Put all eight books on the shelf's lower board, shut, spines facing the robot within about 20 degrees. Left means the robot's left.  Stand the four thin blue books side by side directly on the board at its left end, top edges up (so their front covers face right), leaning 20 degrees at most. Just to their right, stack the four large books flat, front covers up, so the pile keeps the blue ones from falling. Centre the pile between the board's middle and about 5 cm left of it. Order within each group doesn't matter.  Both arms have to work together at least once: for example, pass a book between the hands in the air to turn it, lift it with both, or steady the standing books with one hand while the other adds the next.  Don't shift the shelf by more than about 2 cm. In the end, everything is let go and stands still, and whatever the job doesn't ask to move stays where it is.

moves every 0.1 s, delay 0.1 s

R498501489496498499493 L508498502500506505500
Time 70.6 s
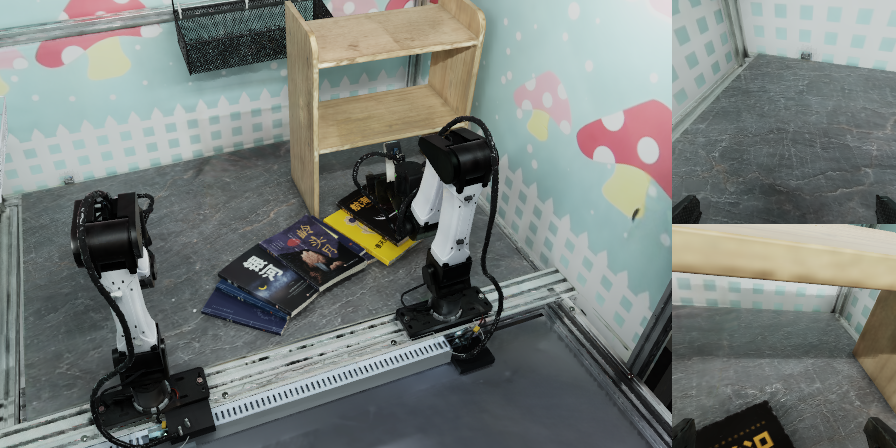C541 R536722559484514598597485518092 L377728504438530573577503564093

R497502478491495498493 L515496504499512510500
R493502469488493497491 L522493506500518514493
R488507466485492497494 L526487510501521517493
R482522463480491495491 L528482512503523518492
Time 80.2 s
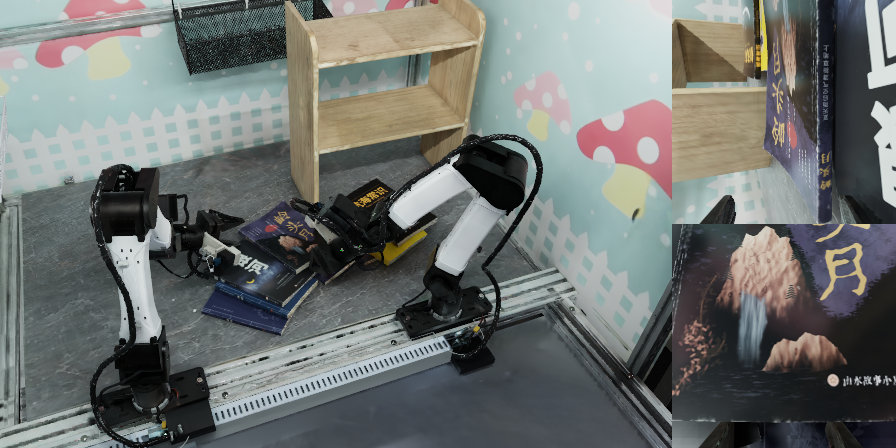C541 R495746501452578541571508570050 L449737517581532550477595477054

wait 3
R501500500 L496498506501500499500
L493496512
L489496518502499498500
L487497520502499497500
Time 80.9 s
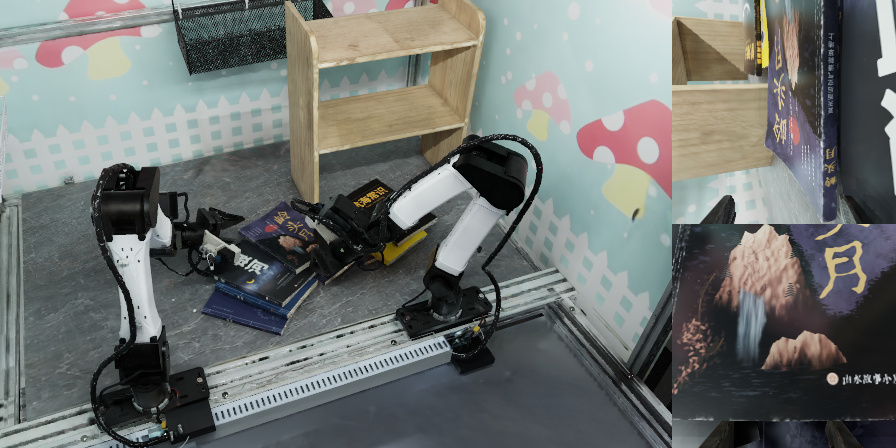C541 R496746501452578541571508570050 L448737520581531550477595478054

R500500501 L486502517502499496500
R499500502 L488503515502499496500
R495500505 L492503509502500496500
R492500508 L495503505503501497500
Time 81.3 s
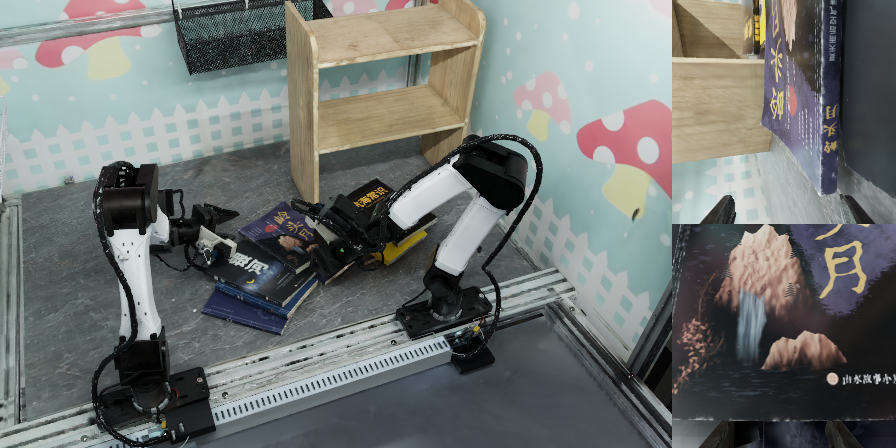C541 R496746501452578541572508569050 L444740526580530553479595478054

R488499511 L497503502503501497500
R486498511 L498503500502501498500
R488498509 L498500500502501498500
R488497508 L498497500502501498500
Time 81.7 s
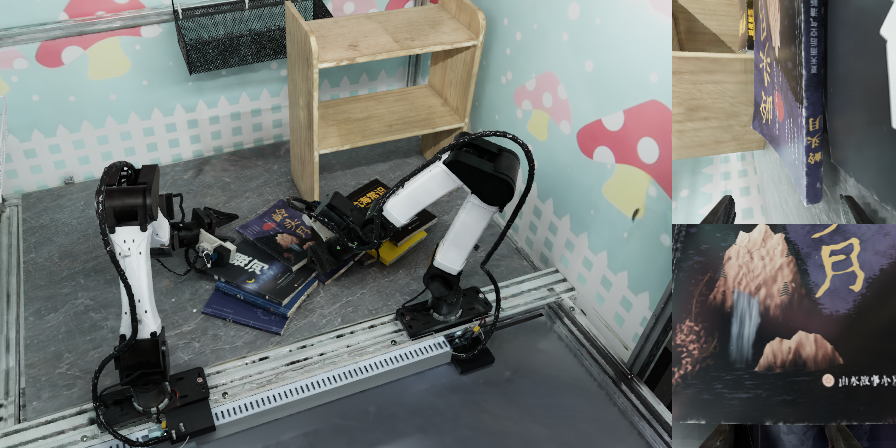C541 R494747504453578541573508568050 L444743527580529553479595478054

R488497507 L498496500502501498500
R488497508 L498496499
R489497507 L498495499
R488497507 L498495499
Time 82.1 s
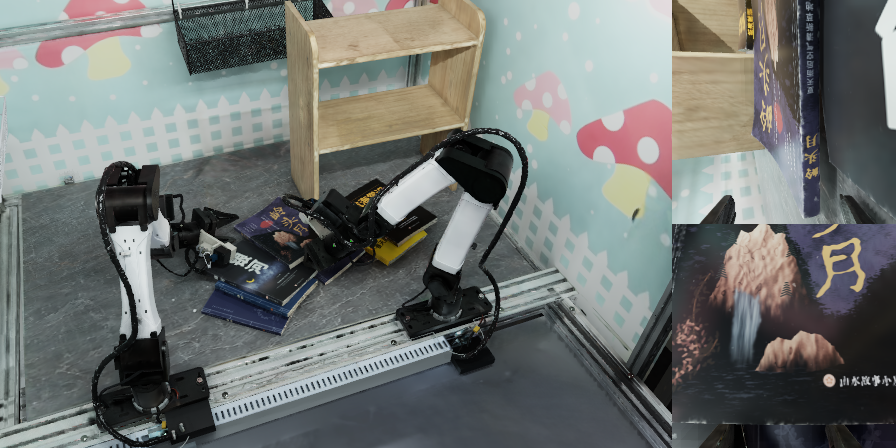C541 R492747506453578541573507568050 L444743527580529553479596479054

R487497507 L499496499
R489497506 L499498499
R491497504
R493496503
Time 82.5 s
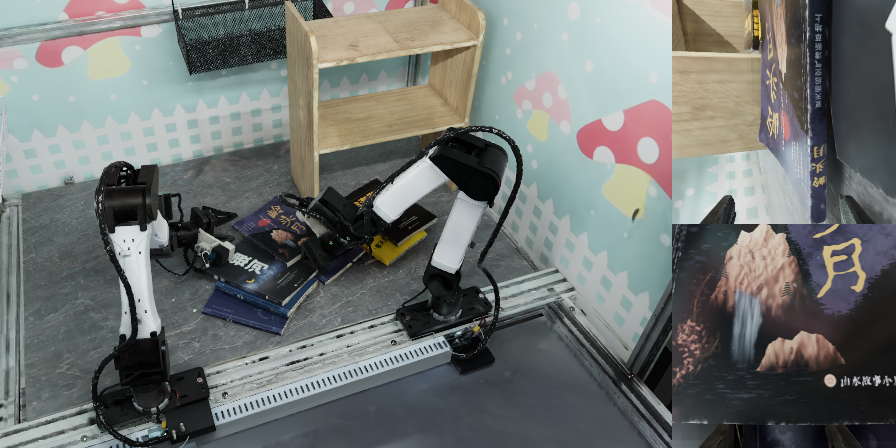C541 R491747507454578541573507568050 L443742527580527553481596480054

R493496503
R493496503
R493496503
R494496502
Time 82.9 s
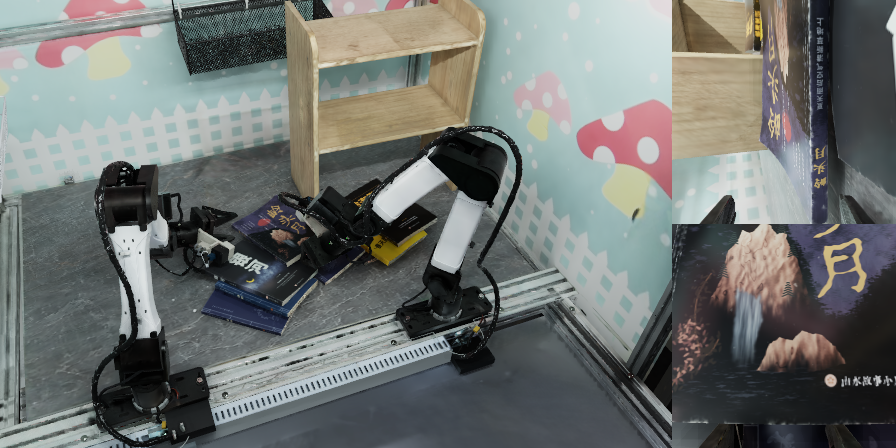C541 R490747508454578541572507569050 L443742527581527553481596480054

R495496501
R497497501
R498498501
R499498501
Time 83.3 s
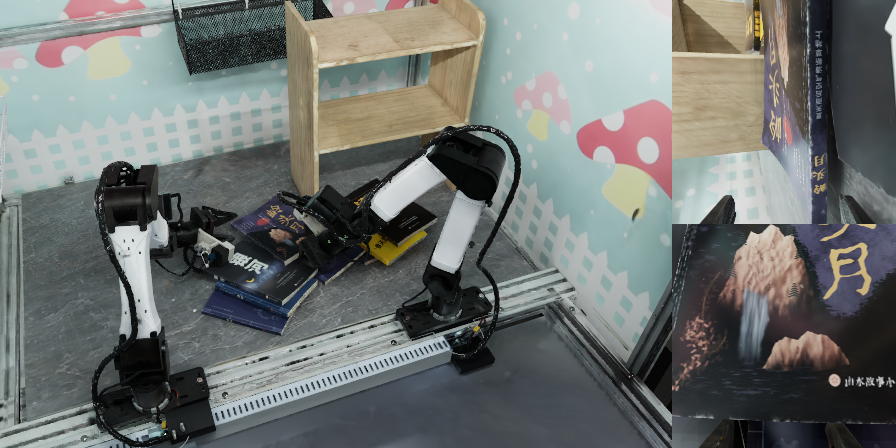C541 R489746508453578541572507569050 L443742527581527553481596480054

R499498501
R499499501
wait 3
R501498498 L502502502499501501508
R504497496 L503503505499502502508
R506488494502500501500 L506505507499502502500
R509480491503500501500 L508505507
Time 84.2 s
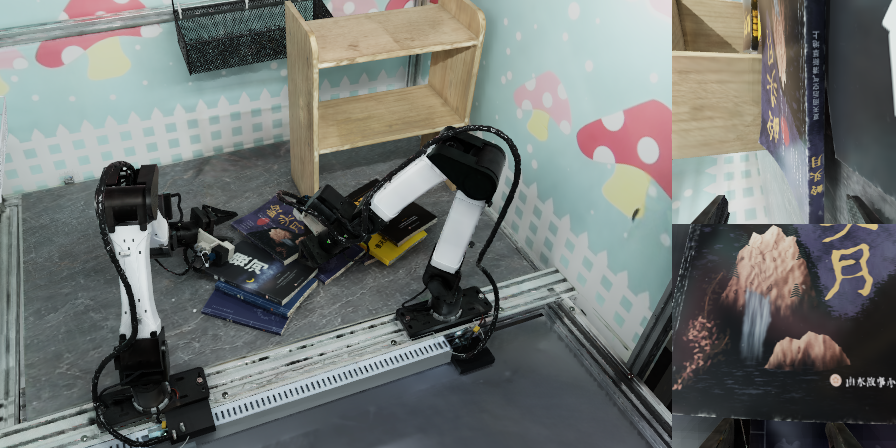C541 R489746508452578540571508570050 L443742528581527552481596480062

R510468492505500500500 L511505506499501502500
R511463493505500499500 L514504507
R511464496505500497500 L514502510499500503500
R511463497505500497500 L514501513499498503500
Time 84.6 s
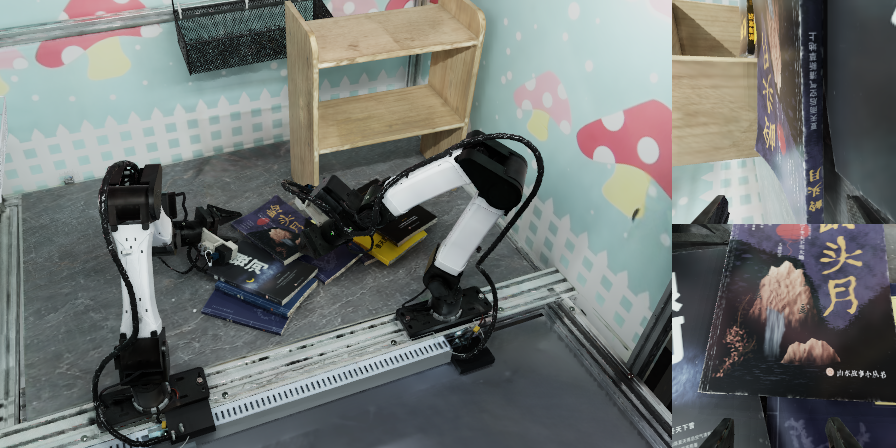C541 R489735506448574543570508571050 L446743529582528550480596480062

R512464496505500495500 L515501514499498502500
R512473496505500495500 L514502513499498502500
R511475497505500495500 L512501512
R512479498505500495500 L511498513500497501500
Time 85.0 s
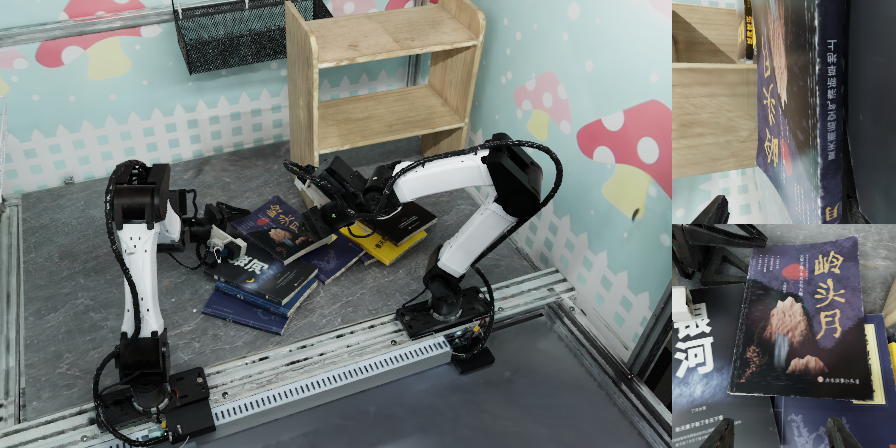C541 R489722506447571546570505572050 L451744531582529549478595479062

R510485499504500496500 L508495511501497499481
R508491499503500497500 L506492509502497498481
R507498499502500497500 L502490507504497497474
R506500499502500497500 L501488505505498497484
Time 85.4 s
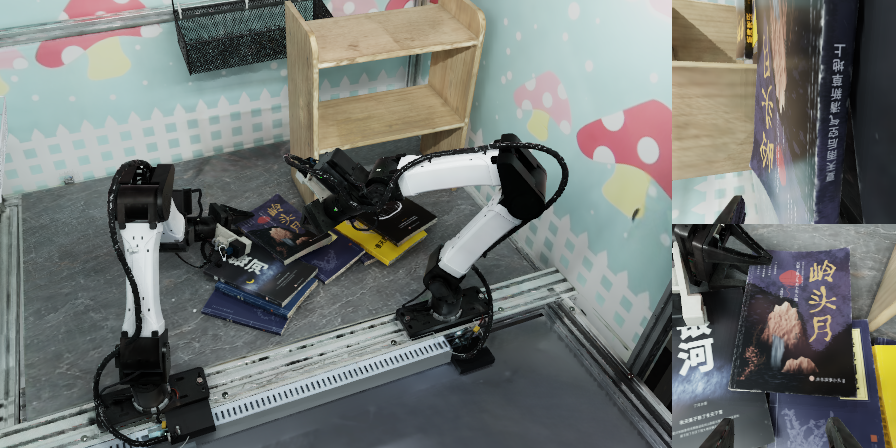C541 R491717505449571548570501572050 L452744533582529550480595477040

R504499499 L501488503505499497479
R503498499 L500490501504499497486
R502497500 L501489500504500498478
R502497500 L502489499503500499485
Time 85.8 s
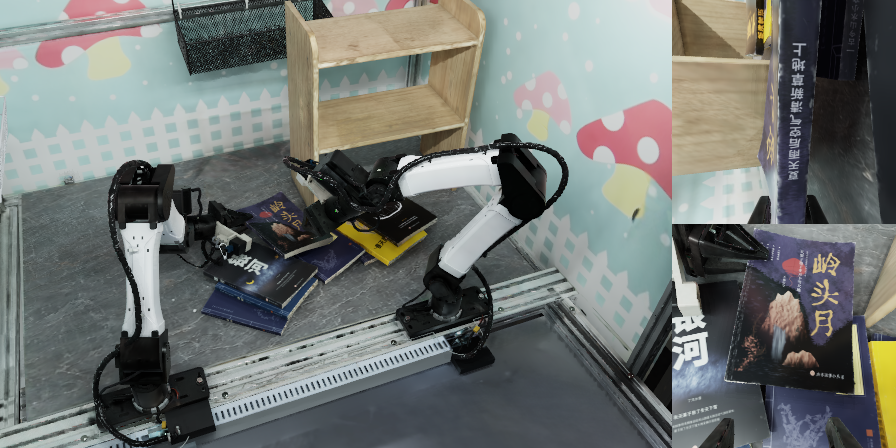C541 R492718505450572549569499572050 L452742534582526552483596480015

R501498500 L502488498503500499487
L501485498504500498487
L499481497505500497487
L498477497506501497490
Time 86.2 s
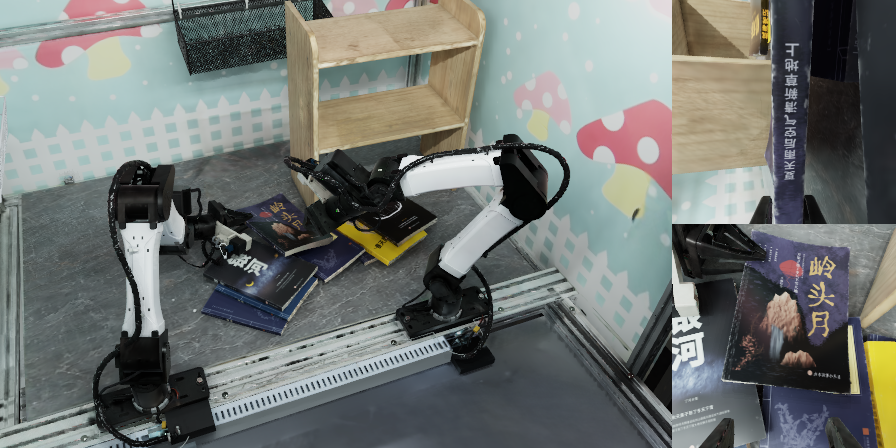C541 R492717505451571549570498572050 L453742533582525552484597480014

L497475497506501497490
L498473498507501498490
L498469498508501497490
L499466499509502497490
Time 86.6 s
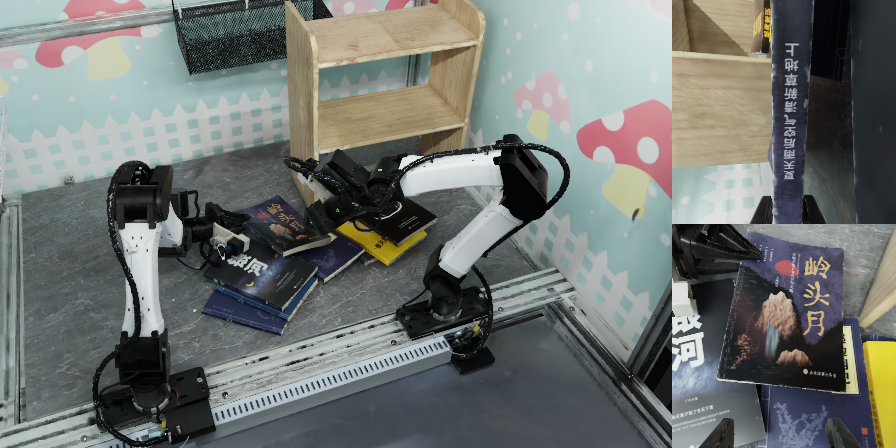C541 R492717505451571549570498572050 L451742532582524553486597478013

L499464499510502497490
L500465500509502498490
L501467500509502498490
L502468500509502498490
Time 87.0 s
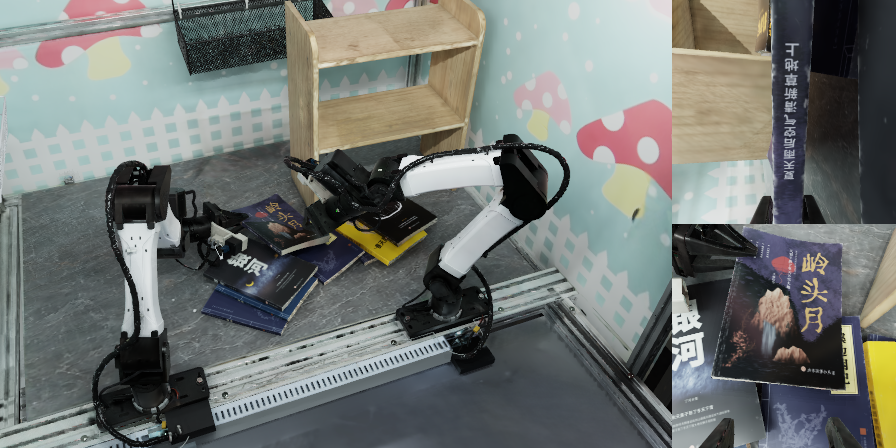C541 R492717505451571549570498572050 L450741532581523553487597479013

L502470500509502498490
L502470500509502499490
L502470500509502499490
L502473501509502499490
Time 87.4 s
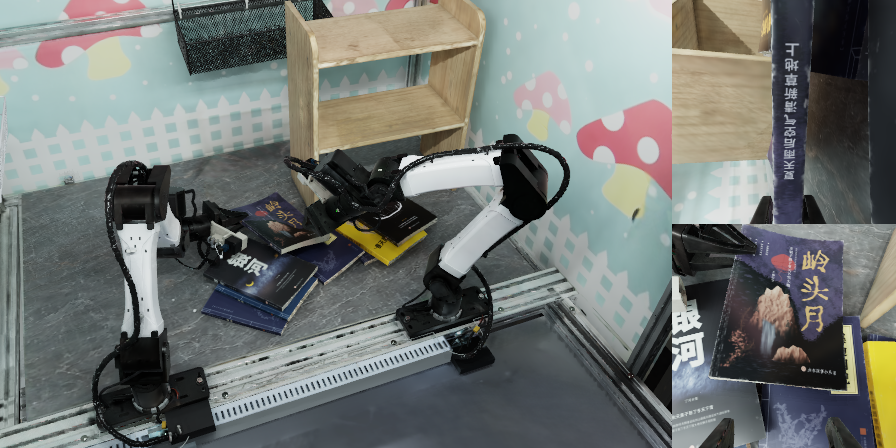C541 R492717505451571549570498572050 L450738532582521554488597480013

L502482501506502499490
L501494500
hold
L499502501
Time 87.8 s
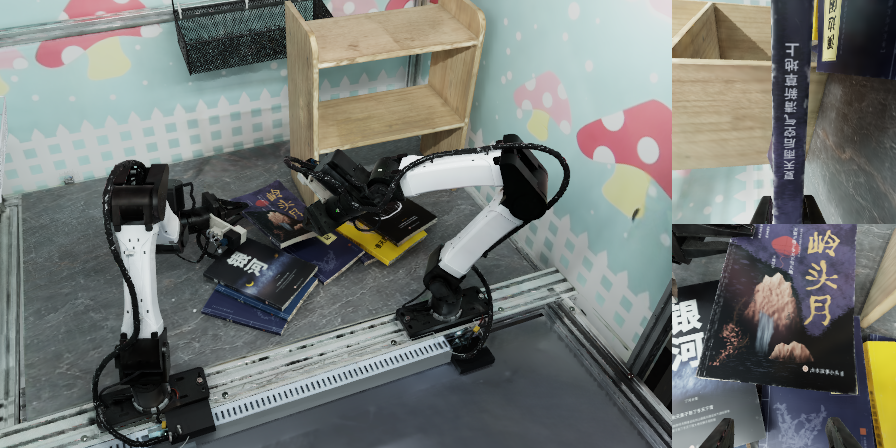C541 R492717505451571549570498572050 L451732532583516553489599487013

L499502501
L499502501
L499502501
L500502501
L500502501
L500502501
hold
L500502501
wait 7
R512493504500501501500 L502493490500497501490
R525486508501501502500 L505485480500494502490
R536481511502502503500 L507476470501492503490
R542482514502502501507 L515470469502492503490
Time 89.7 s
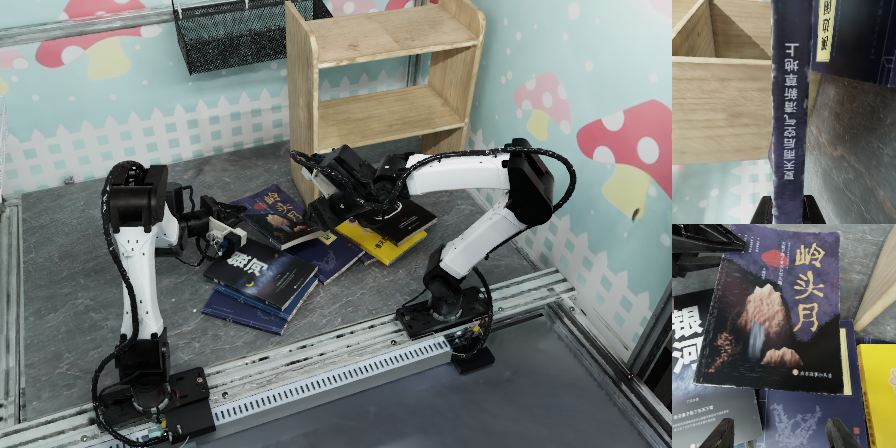C541 R495713507448568551570501571050 L451732528581519556488598484013

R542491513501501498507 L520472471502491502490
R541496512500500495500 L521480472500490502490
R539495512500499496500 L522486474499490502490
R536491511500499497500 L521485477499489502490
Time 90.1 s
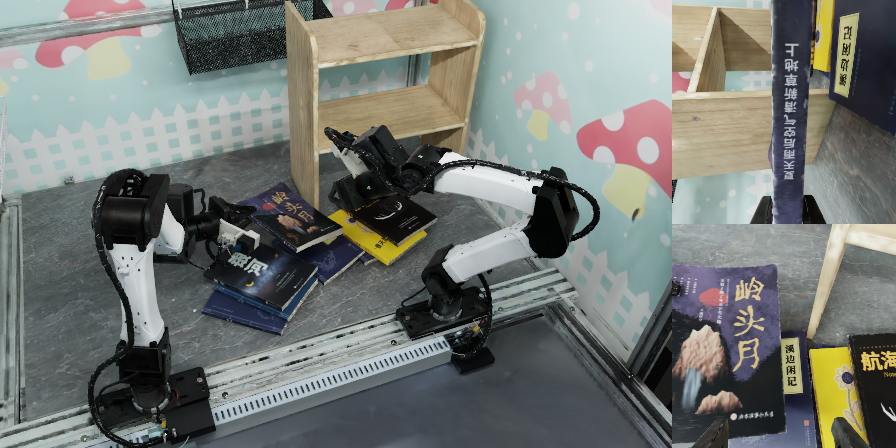C541 R508705514449563558575501566056 L458723517577521561485598485013

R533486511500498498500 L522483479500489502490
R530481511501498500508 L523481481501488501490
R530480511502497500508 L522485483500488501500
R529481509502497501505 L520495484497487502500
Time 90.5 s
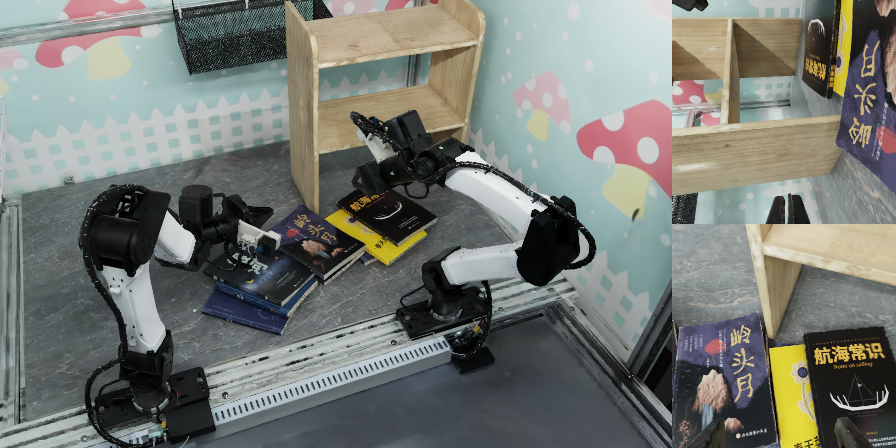C541 R521699521453562563580499561062 L469714509573518565486598489000

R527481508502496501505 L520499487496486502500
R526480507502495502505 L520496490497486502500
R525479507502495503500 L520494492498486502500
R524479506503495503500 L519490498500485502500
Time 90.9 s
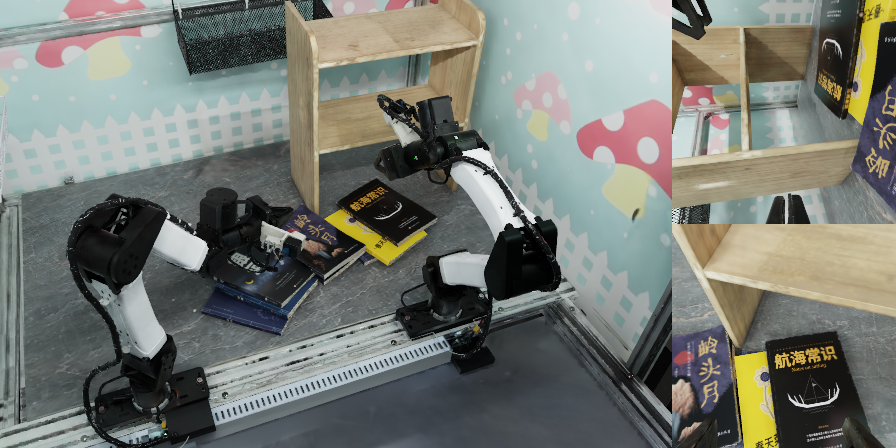C541 R534691527456558569584498555069 L480709503570518570486598488000

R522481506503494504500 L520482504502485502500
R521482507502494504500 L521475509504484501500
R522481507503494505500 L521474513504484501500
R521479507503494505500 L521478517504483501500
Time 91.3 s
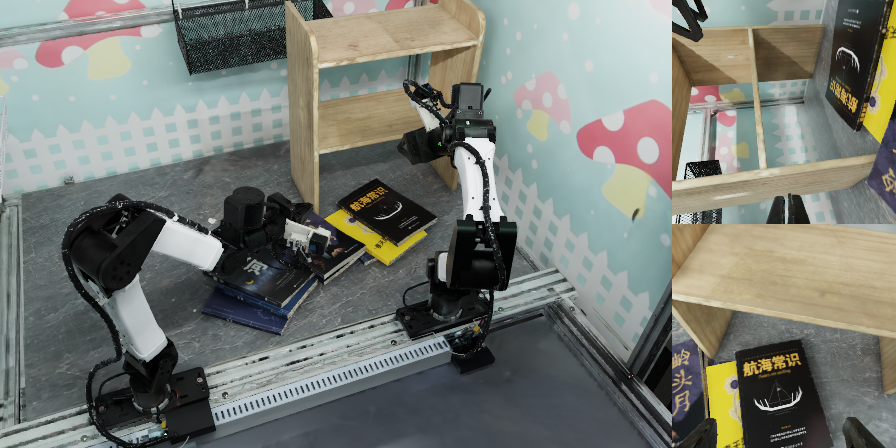C541 R547684532459554574586496550069 L491702501564516575487599490000

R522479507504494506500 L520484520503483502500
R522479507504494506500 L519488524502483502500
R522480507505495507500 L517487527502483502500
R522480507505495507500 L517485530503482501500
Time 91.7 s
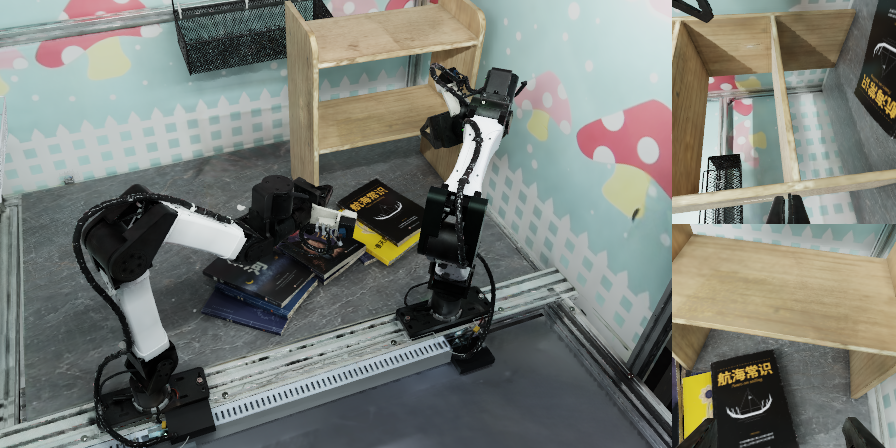C541 R559677537461550577588496548069 L500694505555512583489599494000

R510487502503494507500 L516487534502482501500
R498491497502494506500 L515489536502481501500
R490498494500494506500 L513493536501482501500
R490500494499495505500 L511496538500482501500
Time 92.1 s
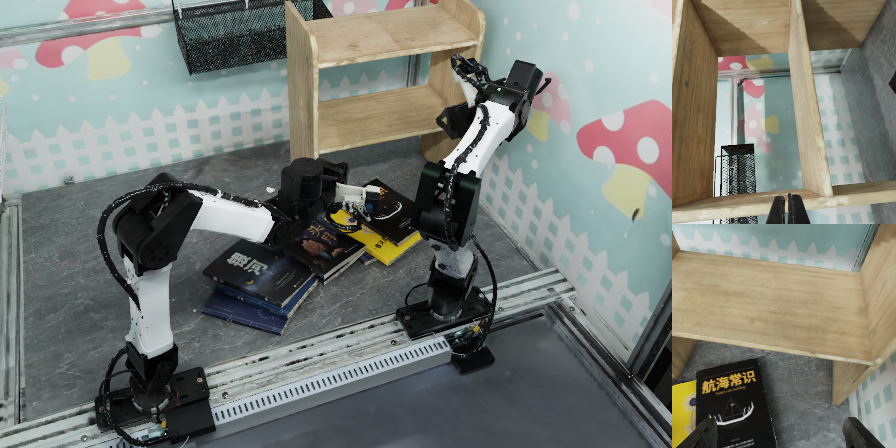C541 R566673540459546579588496548069 L508687516542507590491600496000

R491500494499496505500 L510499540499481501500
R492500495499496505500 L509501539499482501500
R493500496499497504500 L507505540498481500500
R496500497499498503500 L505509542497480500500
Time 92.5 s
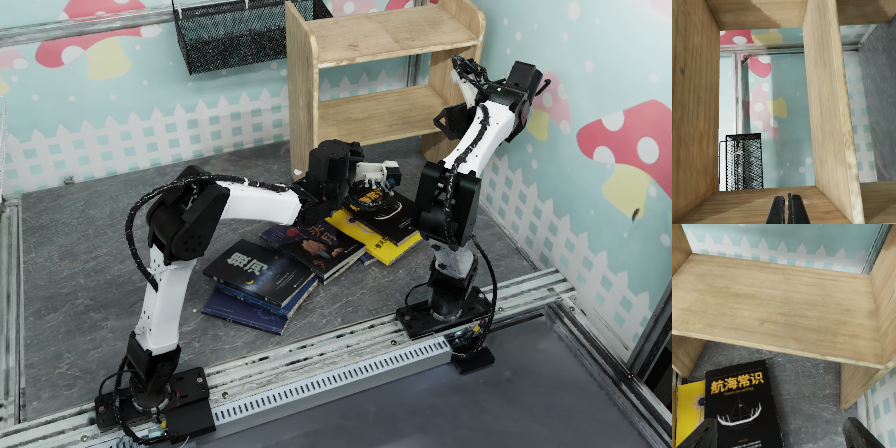C541 R564673539456545578586498550069 L514682528528505596495600497000

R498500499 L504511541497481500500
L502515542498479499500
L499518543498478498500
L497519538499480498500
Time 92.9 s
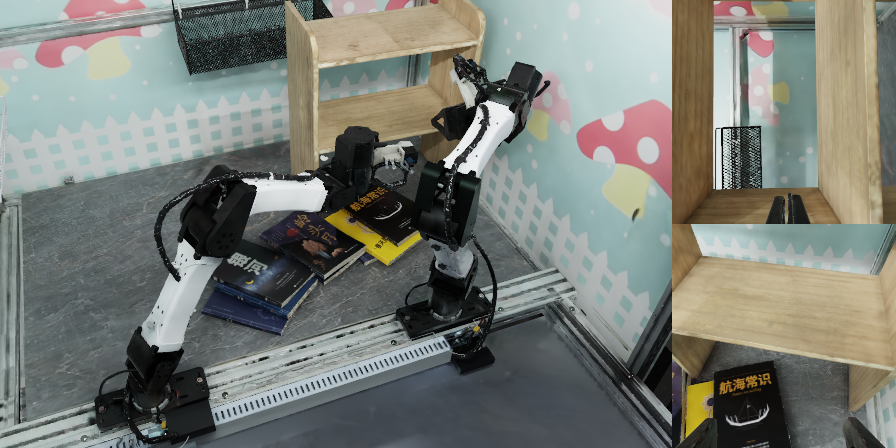C541 R563673538454544577585500552069 L519681540513503599500600497000

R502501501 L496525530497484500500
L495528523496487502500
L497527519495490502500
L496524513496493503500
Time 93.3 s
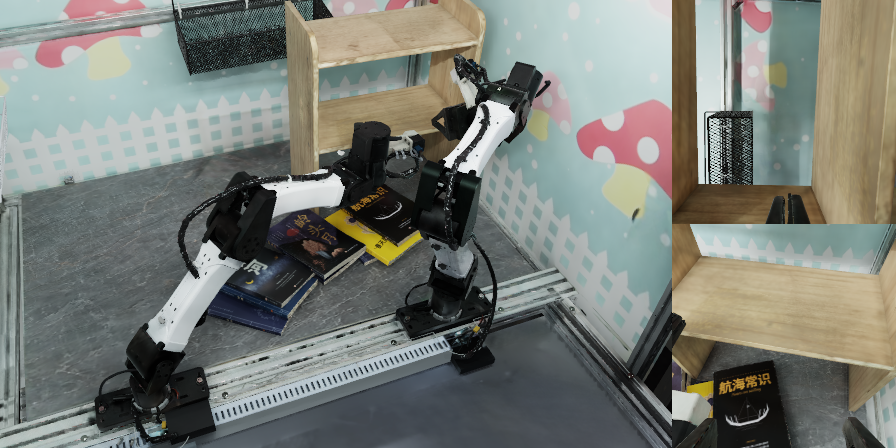C541 R563673538454544577586500552069 L521685549500503600504600497000

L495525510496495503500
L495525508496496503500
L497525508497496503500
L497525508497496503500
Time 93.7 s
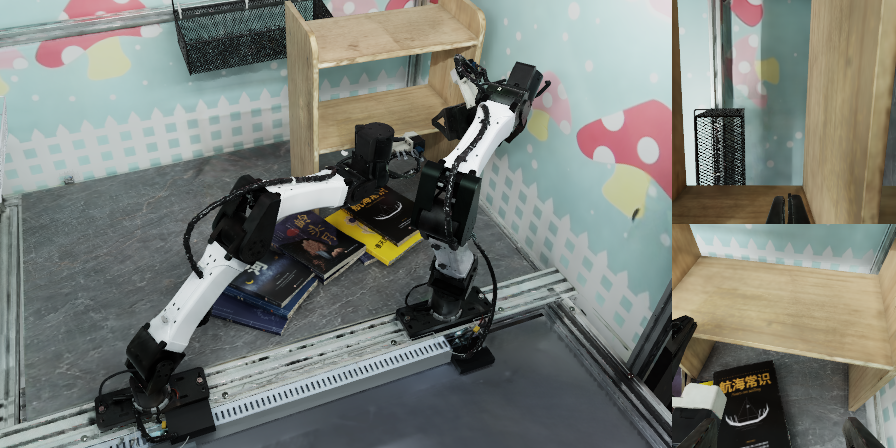C541 R563673538454544577586500552069 L521688552497505600504600495000

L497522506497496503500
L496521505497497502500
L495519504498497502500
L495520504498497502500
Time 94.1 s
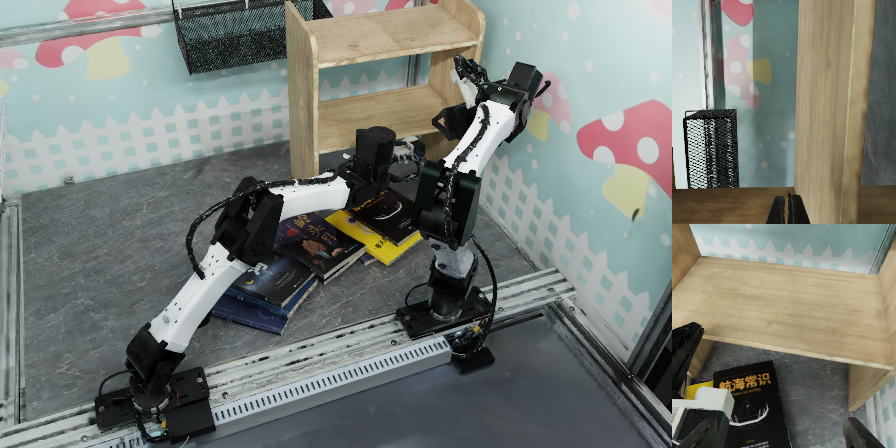C541 R563673538454544577586500552069 L521691552497506600503600494000

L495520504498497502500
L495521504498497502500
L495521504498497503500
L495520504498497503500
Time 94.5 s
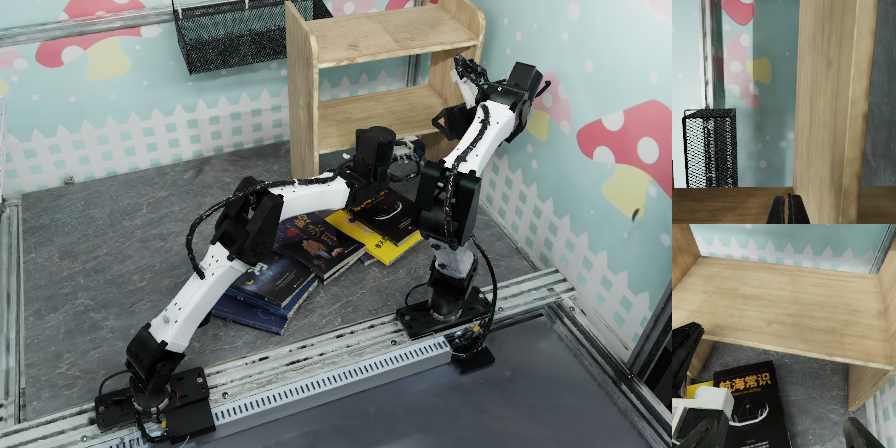C541 R563673538454544577586500552069 L521691552497506600504600494000

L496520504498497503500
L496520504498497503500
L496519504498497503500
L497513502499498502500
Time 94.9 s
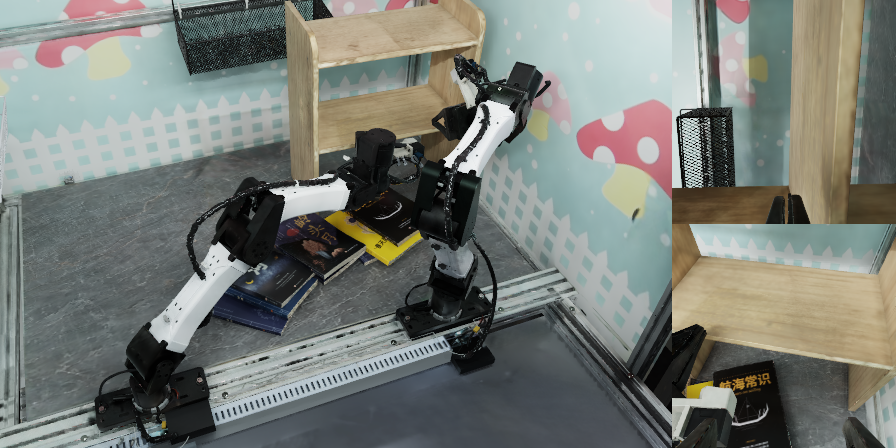C541 R563673538454544577586500552069 L520694553495507600503600493000

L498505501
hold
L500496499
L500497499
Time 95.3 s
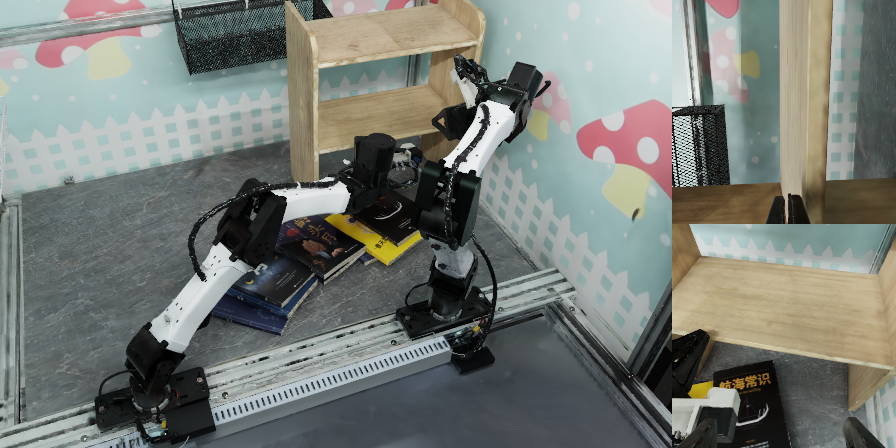C541 R563673538454544577586500552069 L520697553494508599502600492000

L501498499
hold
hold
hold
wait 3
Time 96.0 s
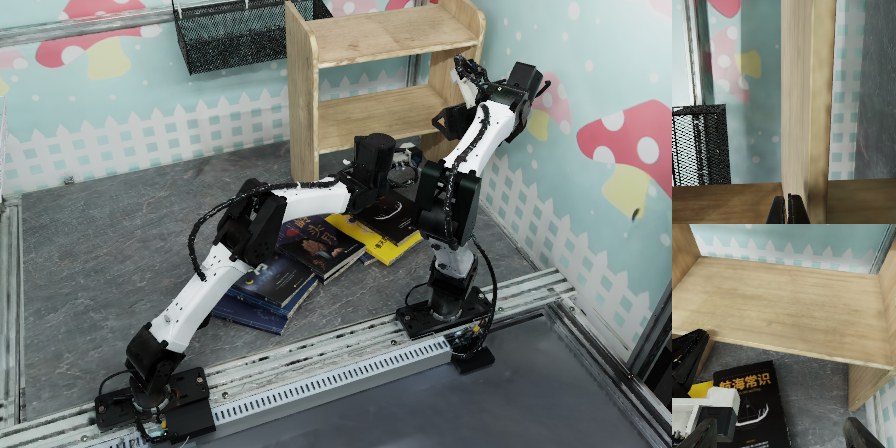C541 R563673538454544577586500552069 L520697553494508599502600492000

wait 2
R487505497498498498490 L494499486497504501514
R474510493496496497490 L487498473495507501510
R463514490494495495494 L482492462494511501506
R475514491495498497500 L489469473499509494500
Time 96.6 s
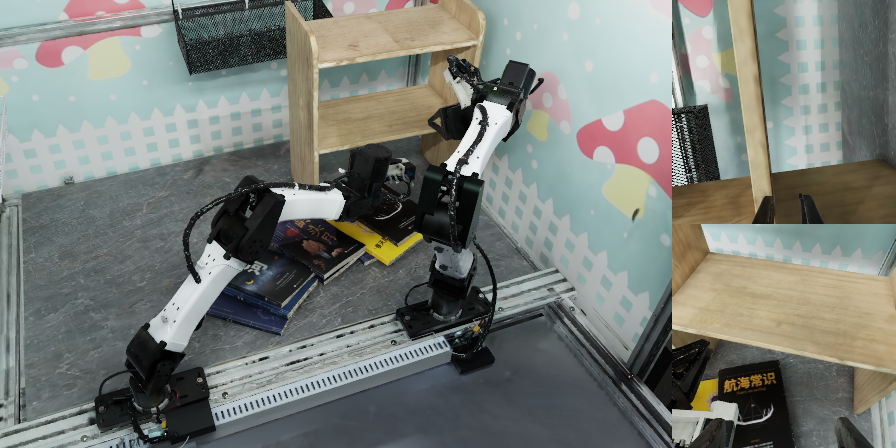C541 R558673537451546574583498556059 L515706549494516599493598484011

R479519493493501497488 L489460474502510491508
R479523495491502496489 L486468473501511491509
R469525492491499496494 L478486466497513495505
R481519495493501497500 L487486477498510495500
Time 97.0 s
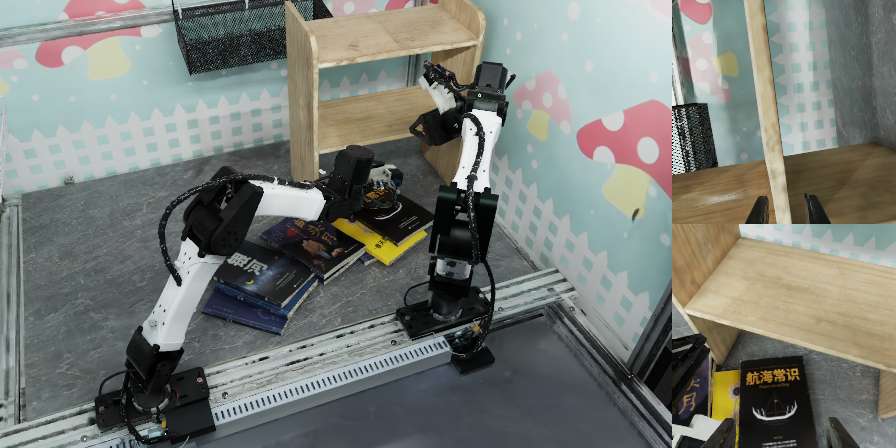C541 R547676534448552568578498562048 L509702539503520598492598481017

R484518496494503496488 L487484479498510494509
R480520497493503495489 L481486479498510494509
R469523493493500495494 L471492474496511495505
R482518497495503496500 L479487482498509494500
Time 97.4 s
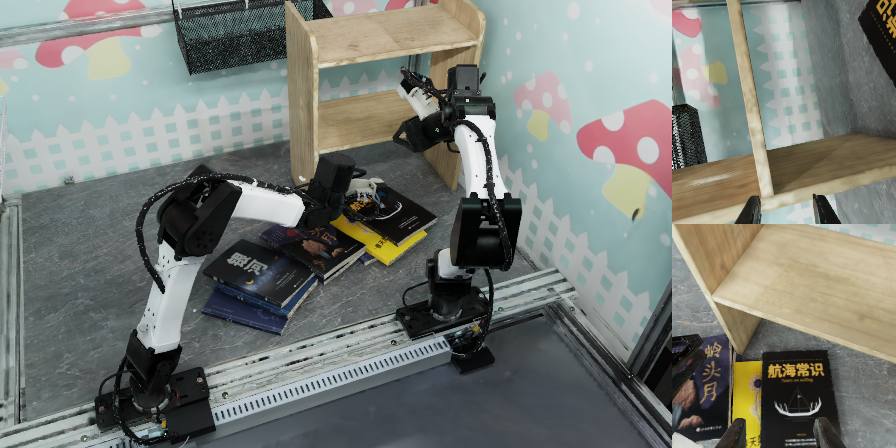C541 R537680530446558561574498567037 L502704531511526596489596475026

R485517499496505496489 L482486483499509493509
R482517499496504496489 L481490480498511494509
R471520495495501495494 L473498474496512496500
R481516499496503496500 L481493482498509496500
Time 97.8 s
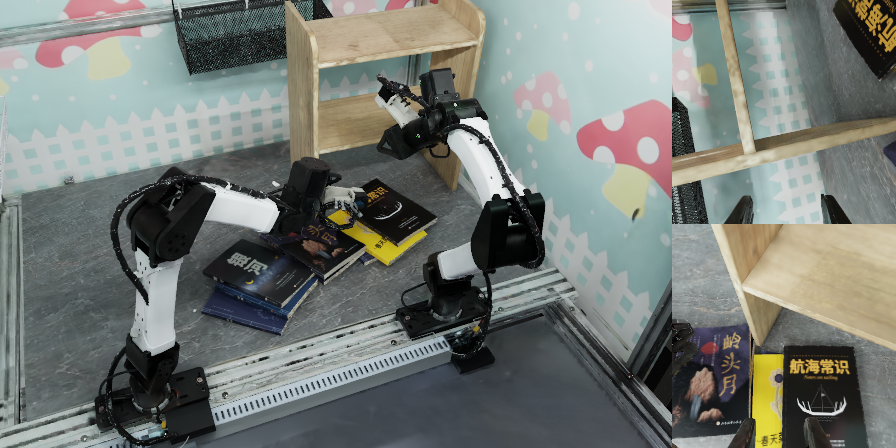C541 R527685527446564555570499571027 L493705524518530593488595472035

R482517501496505496489 L483492482499510496508
R480519500497505496489 L482496479498511497508
R470521495496501495494 L473503473496512499500
R480517499497503496500 L481496482498510498500
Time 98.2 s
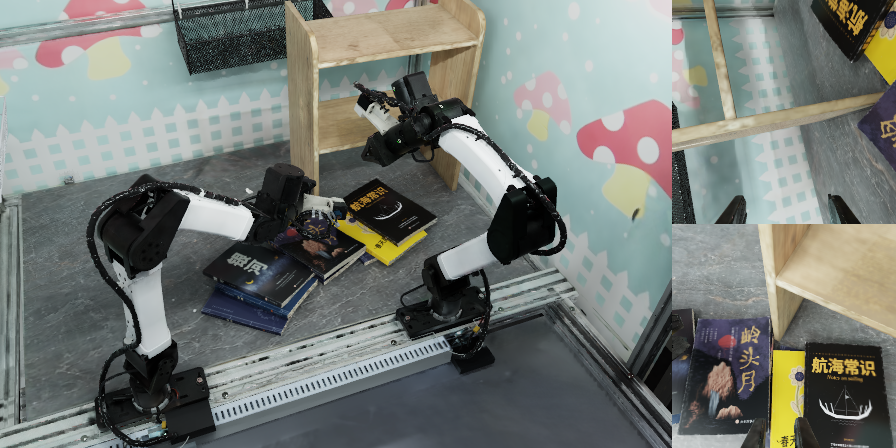C541 R518689523447569549567499574016 L484707518525534591487594468042

R480515501498504497491 L484497480498511498508
R477514499499504497492 L483503477496512499508
R468517494498502497500 L474510471495513500505
R477514498499503498500 L483504478496510500500
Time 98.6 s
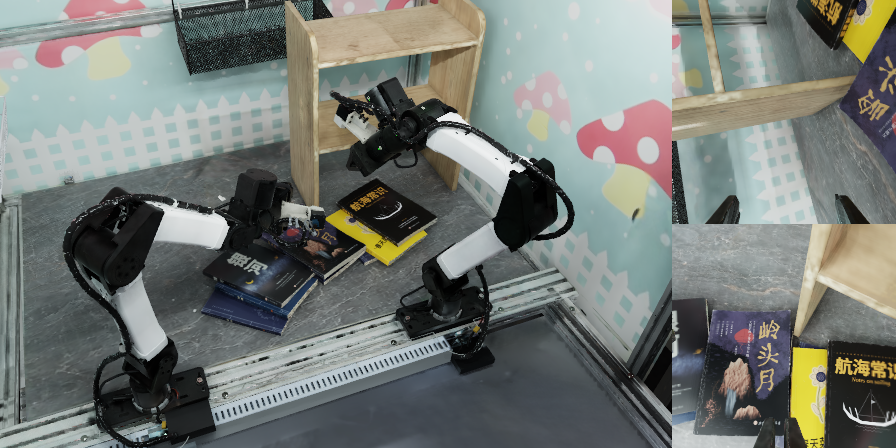C541 R510694520449574543564499577006 L475708512531536588485593467050

R479512500499504498494 L485505477496511500506
R475512498500503498494 L484509474495512500505
R467515494499501497500 L475515468494513501500
R474509497 L482510476495510500500
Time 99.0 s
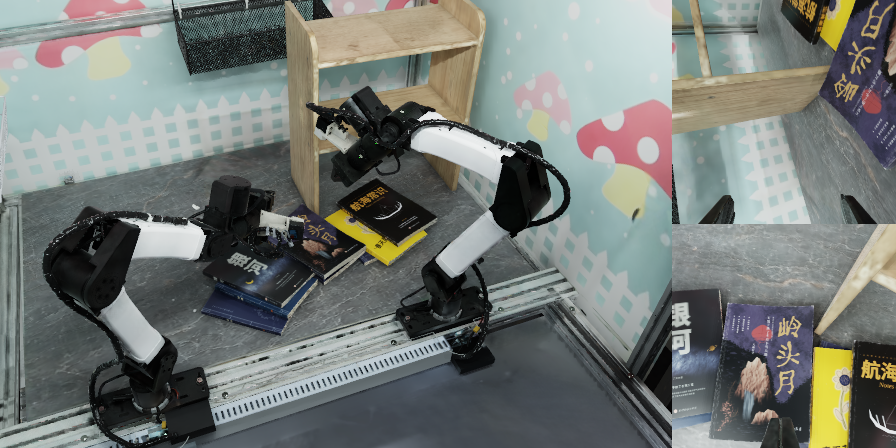C541 R501699517452579538561500579000 L466709505537539584483592465055

R475504499501503500500 L486510475495512500500
R471502497501503501500 L485513472495513500500
R464505494501502500500 L477518466493513501500
R472505496 L486514473494512501500
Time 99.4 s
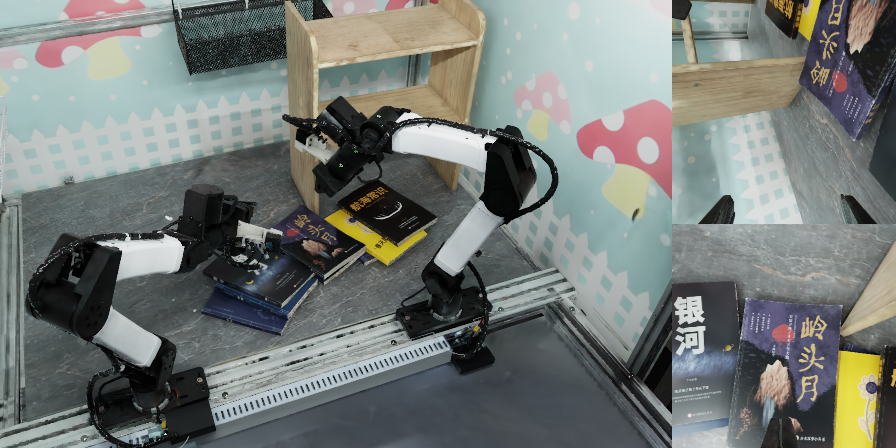C541 R493704513454582534559500581000 L457712499542541581481591464055

R474506498501502500500 L490515472494514500500
R472506497501502500500 L487520469493515500500
R464510494500501498500 L480524464492515500500
R472508495 L490517470493514500500
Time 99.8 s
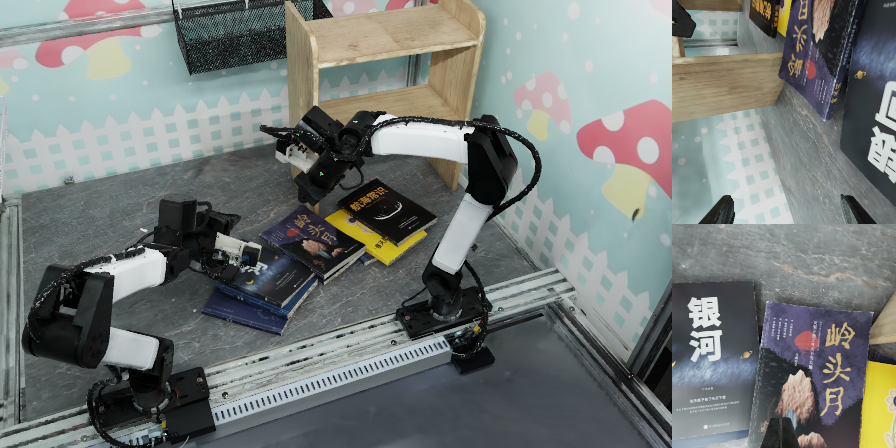C541 R484709510457585530557499582000 L449716492546544577478590462055

R475513497499501498500 L497523472492518499500
R477516499499500498500 L499530473491520499500
R474520499499499497500 L496534473490520499500
R480517499499499497500 L502526475492518498500
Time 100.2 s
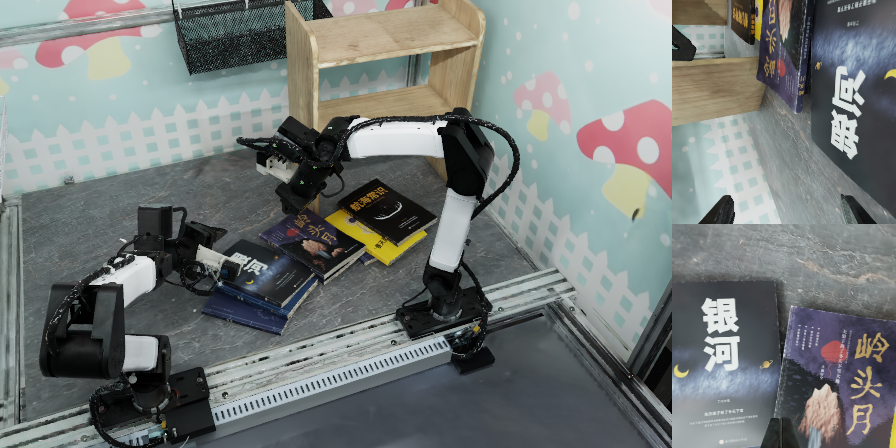C541 R476715508461588526554499584000 L442722487552548570473587460055

R485514500 L511521481495516497500
R489510502 L515519486497512496500
R490511503502501503500 L514520491497508496500
R492514502501501502500 L512514495499506496500
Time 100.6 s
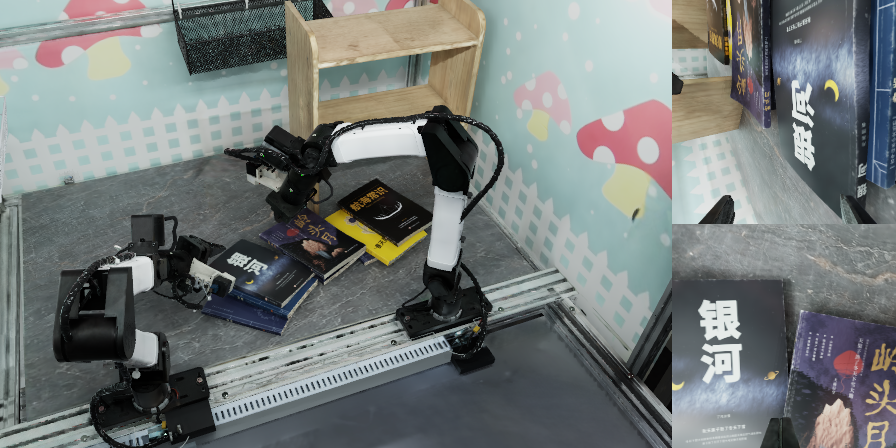C541 R472719508463589525553499585000 L442730484558553562468585458055

R496517501 L511507498500505497500
R499519500 L510505499500505497500
R499518500 L509506498500504496500
R499517500 L508508497499503496500
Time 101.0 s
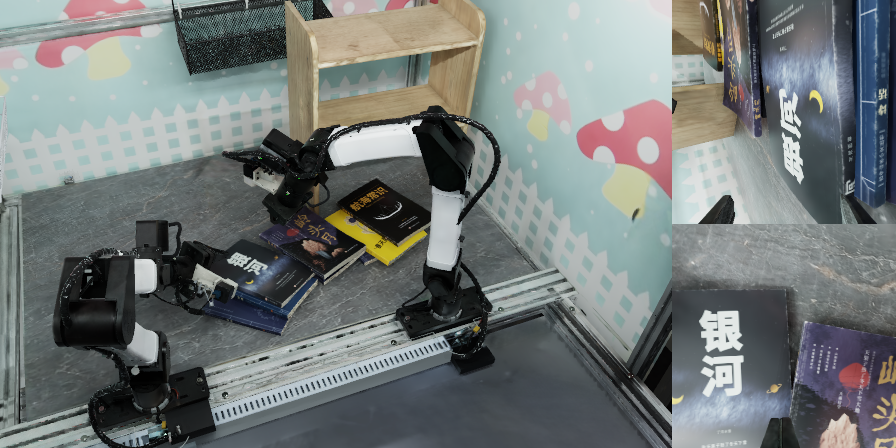C541 R470722509461589525553499585000 L443733484559552561468585459055

R499517500 L509509497499503496500
R501516499 L508505497499503496500
R502513499 L507502497498502497500
R502511498 L506500496498502497500
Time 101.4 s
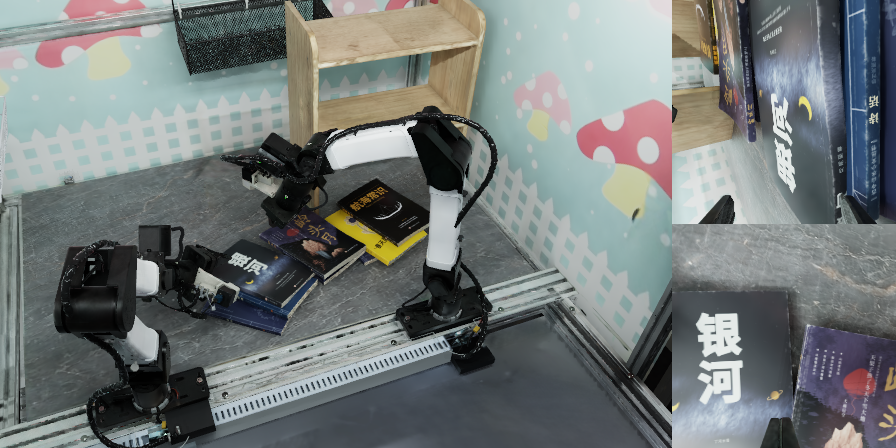C541 R469724509461589525553500585000 L444736484560551561467586460055

R502510498 L505500496497502497500
R503510498 L504500496497501497500
R503510498 L504500496497501497500
R503509499 L504501496497502497500
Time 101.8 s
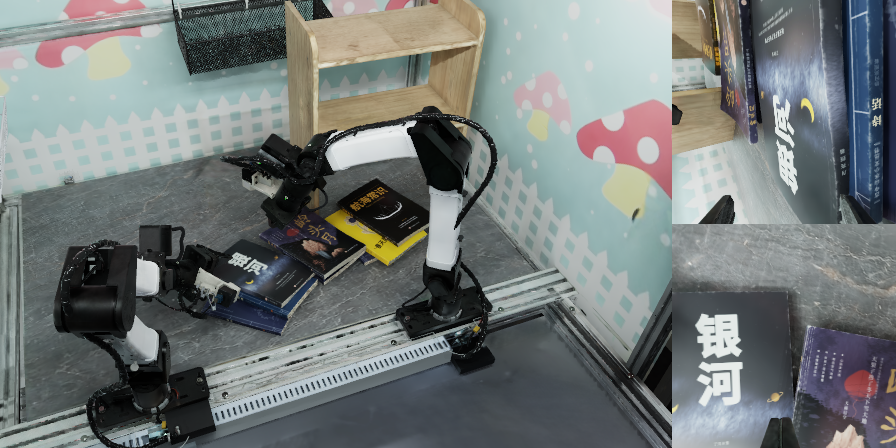C541 R469725509461589525553500585000 L444735484560551561468586460055

R502505500 L504501496498502497500
L503500496498502498500
L502501497
L501501498
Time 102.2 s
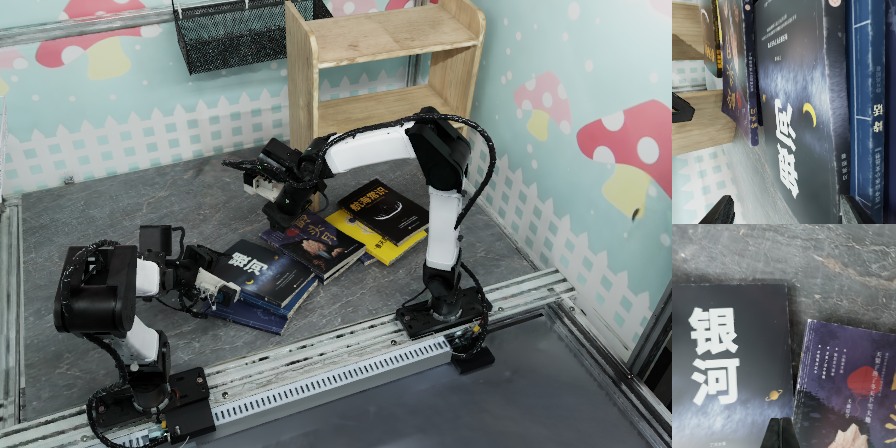C541 R470727509462589525554500584000 L445735484562551560469586459055

L501500499
hold
hold
hold
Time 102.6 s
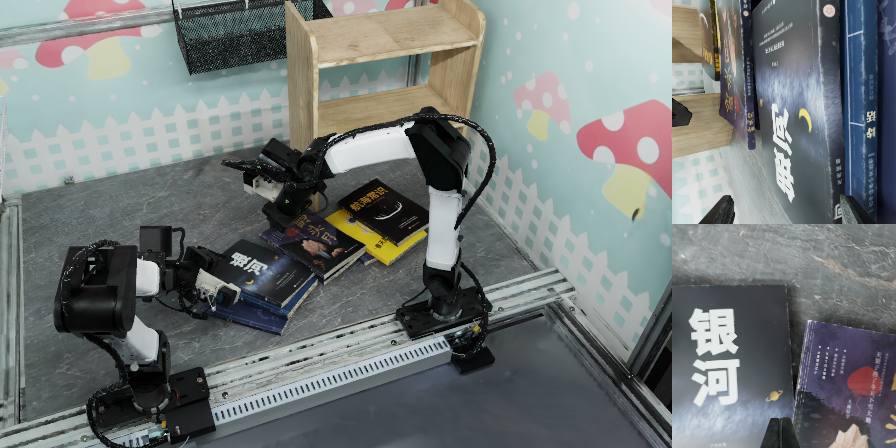C541 R470727509462589525554500584000 L445736483562551559469586458055

hold
R491509506 L500500501
R481519513500498500500 L500501500
R474526517500497500500
R468525520501495502500 L501503499
